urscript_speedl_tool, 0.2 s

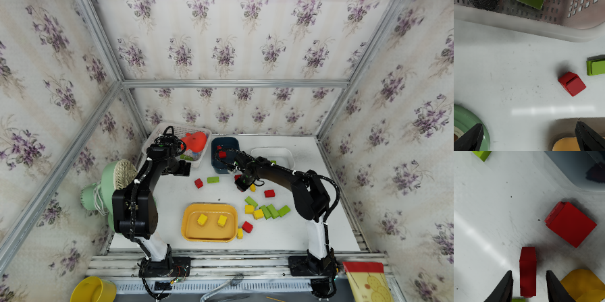R 85 851 479, -19 97 17, 67 0 74, 32. L -227 748 489, 1 97 26, 100 0 -4, 89. Camera 889, 1 77 64, 100 -1 0

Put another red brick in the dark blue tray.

speedl(in_tool([-0.001, 0.001, 0.022, 0.00, 0.00, 0.00]), a=5) # right
rq_move(162) # right
speedl(in_tool([0.000, 0.000, 0.000, 0.00, 0.00, 0.00]), a=5) # left
rq_move(0) # left
